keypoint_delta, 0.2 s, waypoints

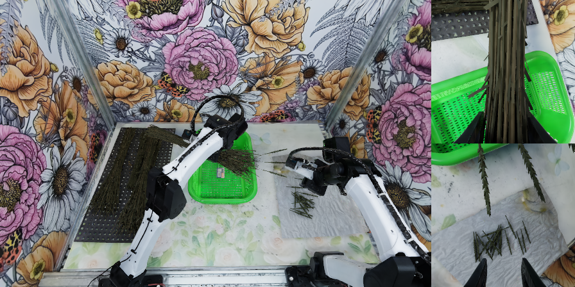R 327 676 422, -16 89 42, 47 -31 83, 38. L -24 682 556, -35 82 46, 33 -35 88, 46. Camera 865, 2 76 65, 100 -2 0

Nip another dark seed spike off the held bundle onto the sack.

R465494513489502479481505494 L499496499490517463519487539
